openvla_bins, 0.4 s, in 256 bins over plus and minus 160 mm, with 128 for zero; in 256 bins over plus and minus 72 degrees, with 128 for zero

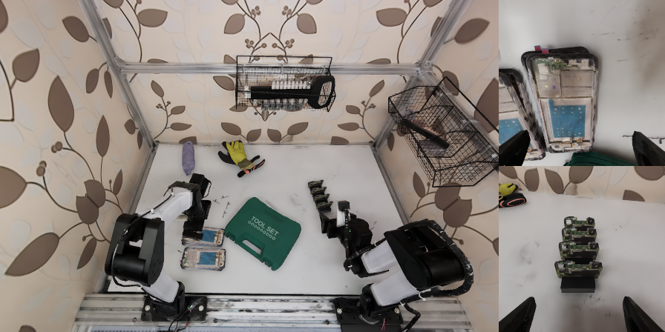R 319 186 933, -13 -47 87, 99 -11 8, 82. L -182 222 905, 1 60 80, 14 -80 59, 96. Camera 899, -1 -63 -77

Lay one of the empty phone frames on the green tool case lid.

128 128 128 128 128 128 214 128 128 128 128 128 128 253
